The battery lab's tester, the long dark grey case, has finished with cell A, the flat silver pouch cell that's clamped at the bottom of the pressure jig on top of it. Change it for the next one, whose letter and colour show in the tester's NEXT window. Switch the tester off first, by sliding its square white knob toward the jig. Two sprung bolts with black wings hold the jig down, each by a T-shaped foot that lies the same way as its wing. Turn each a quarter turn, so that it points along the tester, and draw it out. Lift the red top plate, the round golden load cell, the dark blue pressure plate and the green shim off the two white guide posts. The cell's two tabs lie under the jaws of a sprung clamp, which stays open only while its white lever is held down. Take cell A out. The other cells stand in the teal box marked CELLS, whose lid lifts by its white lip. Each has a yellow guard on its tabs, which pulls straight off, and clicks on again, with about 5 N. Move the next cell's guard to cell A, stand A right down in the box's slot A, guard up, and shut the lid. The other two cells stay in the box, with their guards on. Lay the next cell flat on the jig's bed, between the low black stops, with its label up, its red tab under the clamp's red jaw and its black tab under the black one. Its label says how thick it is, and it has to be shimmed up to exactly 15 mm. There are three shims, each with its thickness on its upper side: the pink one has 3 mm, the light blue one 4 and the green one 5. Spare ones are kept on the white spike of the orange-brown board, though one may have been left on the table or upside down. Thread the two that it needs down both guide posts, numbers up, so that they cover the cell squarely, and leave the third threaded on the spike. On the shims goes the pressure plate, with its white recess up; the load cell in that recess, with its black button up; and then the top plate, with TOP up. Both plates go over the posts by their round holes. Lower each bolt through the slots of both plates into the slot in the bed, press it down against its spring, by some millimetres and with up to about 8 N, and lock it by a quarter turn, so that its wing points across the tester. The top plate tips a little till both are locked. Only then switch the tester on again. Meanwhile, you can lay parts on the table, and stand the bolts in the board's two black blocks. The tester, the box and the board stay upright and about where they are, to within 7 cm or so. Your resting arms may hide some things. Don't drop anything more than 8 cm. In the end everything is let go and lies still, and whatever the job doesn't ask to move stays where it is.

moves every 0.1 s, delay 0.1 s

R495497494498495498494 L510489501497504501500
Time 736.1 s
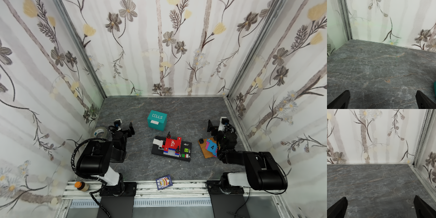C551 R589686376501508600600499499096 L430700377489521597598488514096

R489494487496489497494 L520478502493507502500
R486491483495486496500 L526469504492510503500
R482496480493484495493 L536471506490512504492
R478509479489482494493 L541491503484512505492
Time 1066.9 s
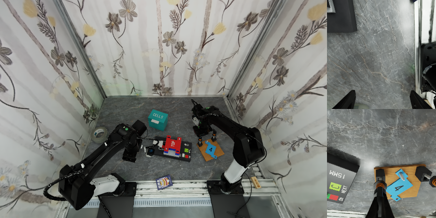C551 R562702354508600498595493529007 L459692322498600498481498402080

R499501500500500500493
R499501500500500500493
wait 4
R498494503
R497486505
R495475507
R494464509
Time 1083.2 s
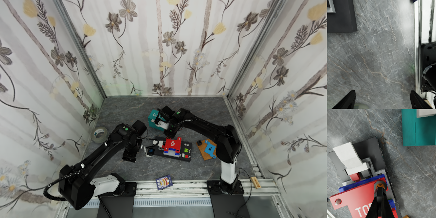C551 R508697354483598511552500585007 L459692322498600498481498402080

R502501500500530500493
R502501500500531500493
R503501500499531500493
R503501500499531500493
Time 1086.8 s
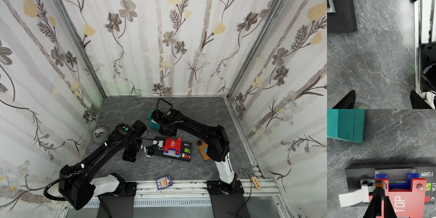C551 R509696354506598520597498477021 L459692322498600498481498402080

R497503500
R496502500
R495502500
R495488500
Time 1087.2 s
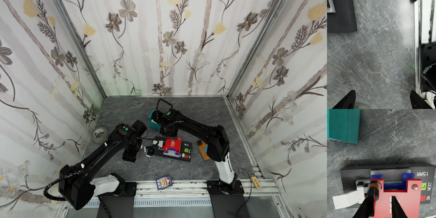C551 R510697354508598520597496477031 L459692322498600498481498402080

R496473500
R513463502497496502500
R531461504494492502500
R546475501490489499500
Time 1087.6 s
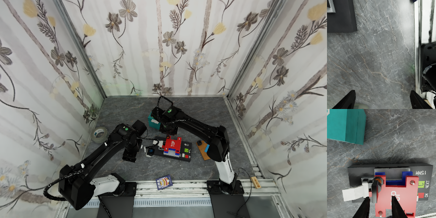C551 R511689355505598520598499480031 L459692322498600498481498402080

R552482503490489499500
R549491500490487499500
R544498498489486499500
R541500499490485500500
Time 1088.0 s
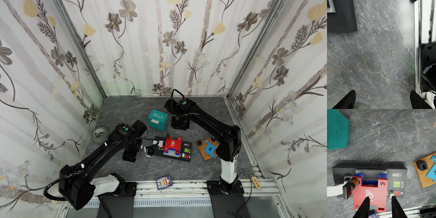C551 R529683358506599513599496487031 L459692322498600498481498402080

R541499500490486501500
R542498500490486501500
R542498501491486502500
R541499500490485502500
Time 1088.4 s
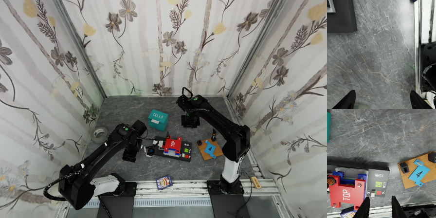C551 R542683359506600506600494495031 L459692322498600498481498402080

R541501499490485502500
R541501500490485502500
R541502499490485502500
R541502499491485502500
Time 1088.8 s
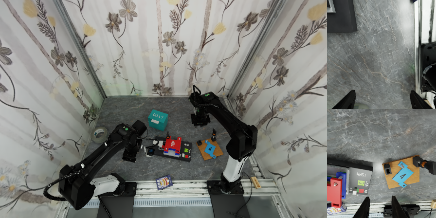C551 R558684362506600498600494506031 L459692322498600498481498402080

R541503498492485502500
R541504498492485502500
R541505499492485502500
R538505500493486502500
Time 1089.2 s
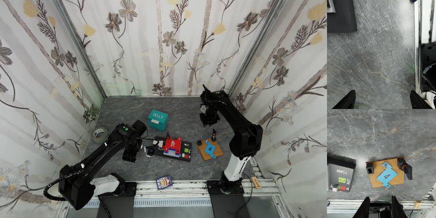C551 R571685363506600494599495515031 L459692322498600498481498402080

R533507499493487502500
R527509498493488502500
R515508497493490501500
R510512497492492501500
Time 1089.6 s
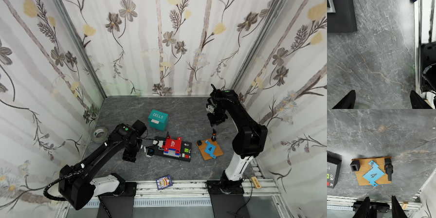C551 R582685364506599492597496524031 L459692322498600498481498402080

R508516497490494501500
R509518498489495501500
R509518498489496501500
R508516498490497501500
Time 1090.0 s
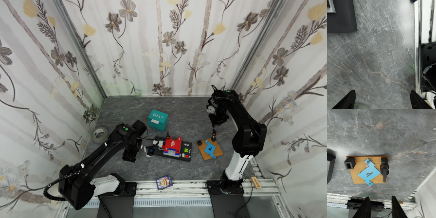C551 R585688365507599487595497530031 L459692322498600498481498402080

R506513497491497501500
R506512497492497501500
R506512498492498502500
R505511498492498502500
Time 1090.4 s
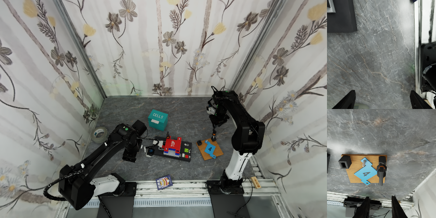C551 R587690365508598484595498532031 L459692322498600498481498402080

R503510497493499502500
R501507497494499502500
R500505497495499501500
R500505497495499501500
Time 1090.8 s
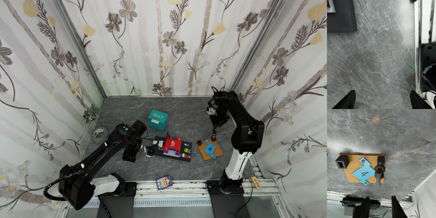C551 R588691365508598482594499533031 L459692322498600498481498402080

R500505497495500502500
R500504498495500502500
R500502499497500501500
hold
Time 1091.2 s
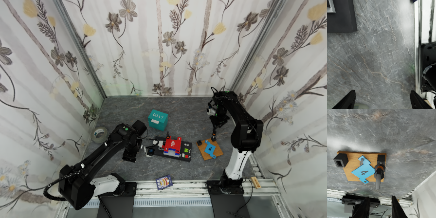C551 R589693364508597478594500533031 L459692322498600498481498402080

R498498500
R498498500
R498499501
R499499500
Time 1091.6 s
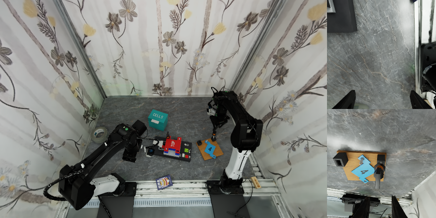C551 R589693364508597477594501533031 L459692322498600498481498402080

hold
R498507502501504497500
R497514503501507495500
R498519504501510493500
R498519503501508493500
R500519501500506494500
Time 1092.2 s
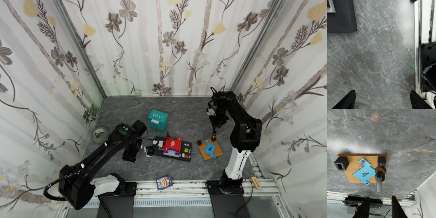C551 R587695365509597478596498528031 L459692322498600498481498402080

R502518500500505495500
R502517499500504496500
R502517499500502497500
R502517499500501497500
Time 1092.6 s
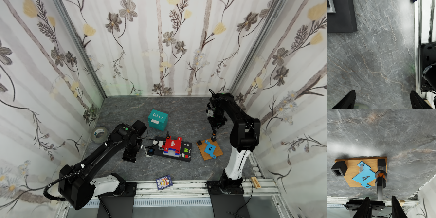C551 R587698364510597478597496525031 L459692322498600498481498402080

R502516499
R502514499
R501511499
R501508499
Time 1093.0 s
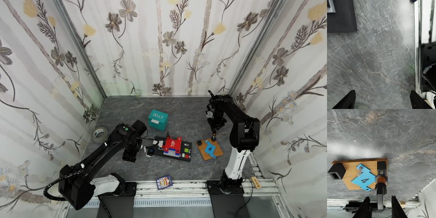C551 R588701364510597477597496525031 L459692322498600498481498402080

R501507499
R502506499
R502506498
R502505499
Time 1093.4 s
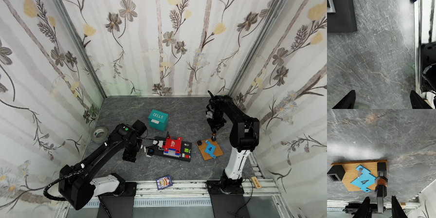C551 R588702364511597477597495525031 L459692322498600498481498402080

R501503499500501499468
R501501501501501499468
R500500500500500500488
R499500500500500501493
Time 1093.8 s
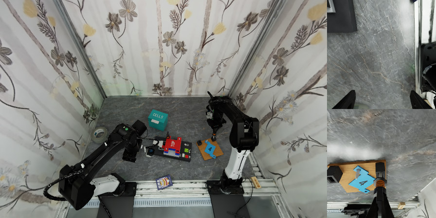C551 R588702364513597478597493524007 L459692322498600498481498402080

R499500500500500501493
R499500500500500501493
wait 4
R499493502
R498485505
R497474507
R496465509
R494461506505496501493
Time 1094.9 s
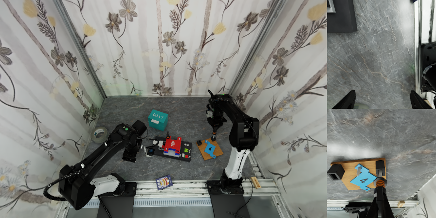C551 R588698365512597478597494524007 L459692322498600498481498402080

R493458503510492501493
R486455494513486502493
R481446488516482503493
R472445482516478504493
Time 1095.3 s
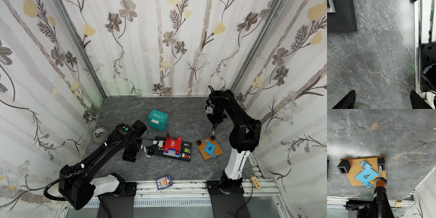C551 R584689367511598487595493530007 L459692322498600498481498402080

R466452476513476505493
R464466474507477504493
R464476474504479504493
R468481477502482503493
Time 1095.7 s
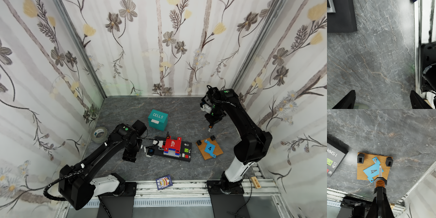C551 R572674360508600503584492553007 L459692322498600498481498402080

R468483477503483504493
R467482476504483504493
R468482477504483504493
R467484476504483505493
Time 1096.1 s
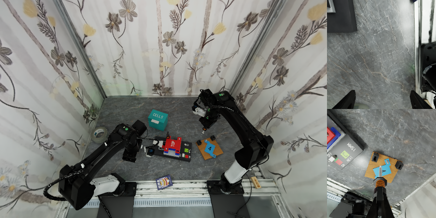C551 R562671354505600506575493566007 L459692322498600498481498402080

R466487476504483505493
R467488478504484505493
R465489478504484505493
R464490479503484505493
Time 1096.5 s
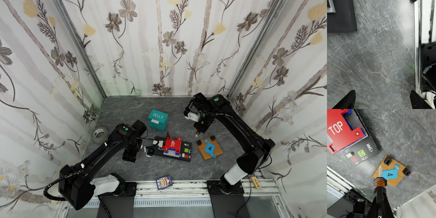C551 R549669345500600508560494580007 L459692322498600498481498402080

R465491480503484504493
R463493480503484504493
R462494481502484503493
R462495483502484503493
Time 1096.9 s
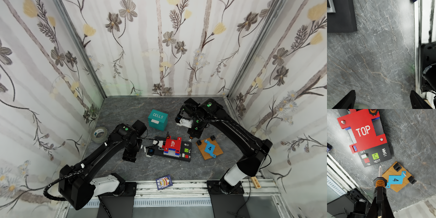C551 R538669337497600507544495589007 L459692322498600498481498402080

R463500487501485502493
R468504489500487501493
R472505492500488501493
R475503495500490502493
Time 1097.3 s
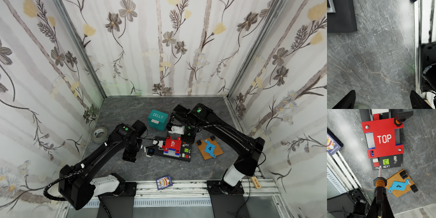C551 R529672331499600504530497595007 L459692322498600498481498402080

R478500497501492502493
R483500500501494502493
R487501501501495502493
R490502502501496502493
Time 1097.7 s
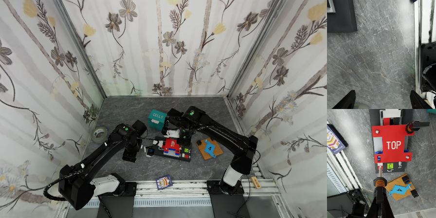C551 R526674330500600502525498597007 L459692322498600498481498402080

R491504502501497501493
R491506501500497500493
R492509501499497499493
R494508501
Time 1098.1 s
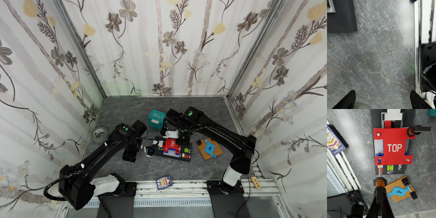C551 R524675330501600502522498597007 L459692322498600498481498402080

R495506501
R496502501
R496501501
R496501501
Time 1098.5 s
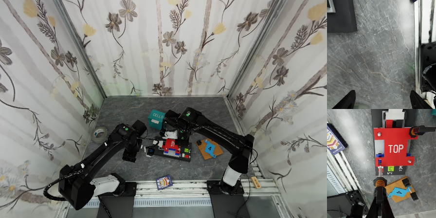C551 R524676330501600501522498598007 L459692322498600498481498402080

R496501501
R496500500
R497500500
hold
hold
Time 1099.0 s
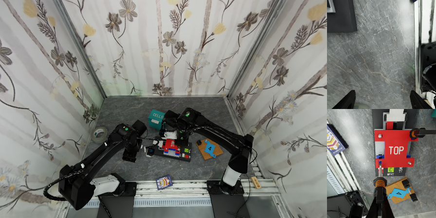C551 R523677330501600501521498598007 L459692322498600498481498402080

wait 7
R499501501
R498504502500500501493
R498506502
R498509502499499501493
R500509502
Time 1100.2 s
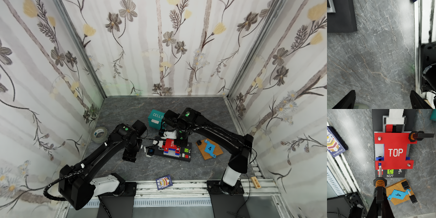C551 R522677330499600502520498598007 L459692322498600498481498402080

R501509501
R502510500
R503513499
R504516499
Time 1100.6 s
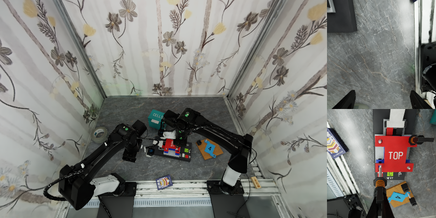C551 R521678330498600502519499598007 L459692322498600498481498402080

R503515499
R503514499
R502512500
R503511500
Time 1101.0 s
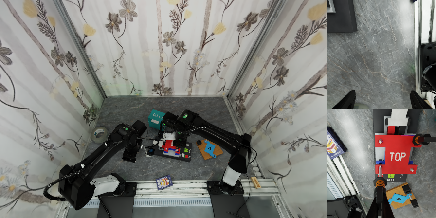C551 R521682330499600501519499598007 L459692322498600498481498402080

R503509500
R503509500
R503508500
R503508500
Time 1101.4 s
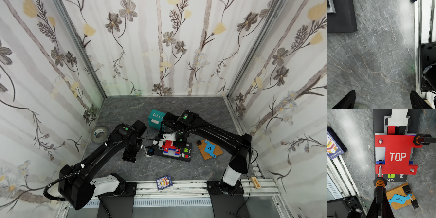C551 R521682330499600501519499598007 L459692322498600498481498402080

R503508500
R502507500
R501507500
R501507500
